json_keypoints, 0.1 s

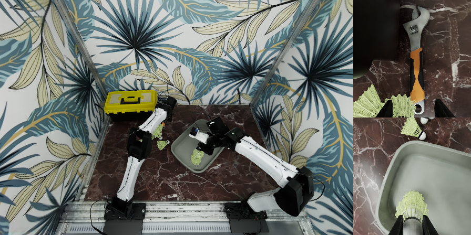R 274 -70 187, 22 49 -84, 90 -44 -2, 23. L 542 140 80, 45 19 -88, 13 -98 -14, 46. Camera -88 63 897, 62 -2 -79, -1 -100 2
{"right": {"points": [247.3, -129.3, 288.0, 254.5, -61.0, 187.2, 293.2, -79.9, 186.4]}, "left": {"points": [488.1, 117.8, 184.7, 545.7, 107.6, 74.8, 537.4, 172.7, 84.4]}}

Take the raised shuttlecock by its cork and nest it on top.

{"right": {"points": [247.7, -127.8, 249.3, 260.3, -62.4, 147.7, 293.3, -79.5, 147.6]}, "left": {"points": [488.1, 117.8, 184.7, 545.7, 107.8, 74.9, 537.4, 172.4, 84.4]}}
